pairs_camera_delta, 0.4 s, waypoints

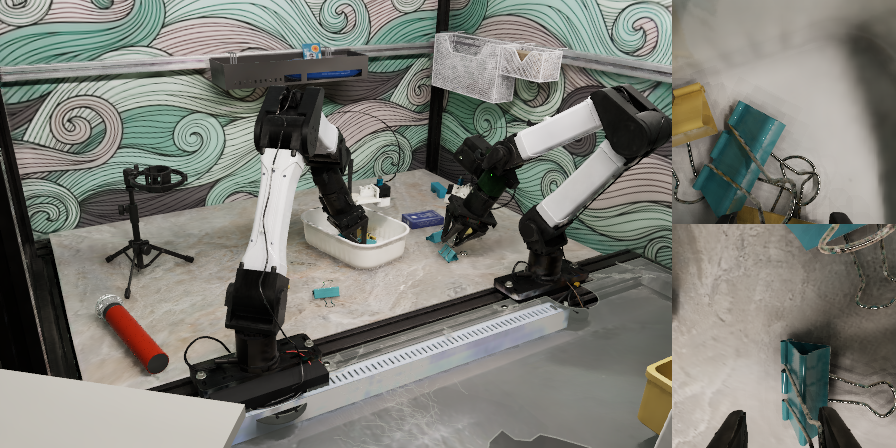R 255 33 1333, -43 74 52, 89 27 36, 30. L 46 34 1356, 38 79 49, 38 35 -86, 43. Camera 603, 0 -92 -39

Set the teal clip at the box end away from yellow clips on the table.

R: position x=+23 y=-19 z=-30 rotation rx=-0.2 ry=-0.1 rz=-0.2 grip=+1 | L: position x=+0 y=+7 z=+1 rotation rx=-0.4 ry=-0.3 rz=+0.7 grip=-43
